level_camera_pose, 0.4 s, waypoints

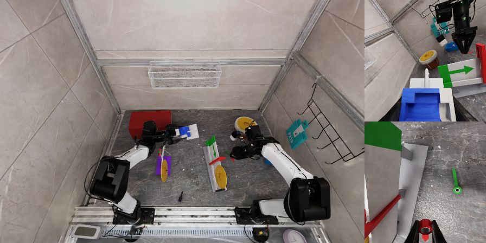R 285 777 396, -37 90 23, 90 29 32, 17. L 1 660 469, 97 8 25, 18 51 -84, 56. Camera 901, 0 77 64, 100 0 0
R571694349463590523590529532017 L500665367597508525518551416056

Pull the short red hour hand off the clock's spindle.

R581709335488599510597510522000 L500665367597508525518551416016
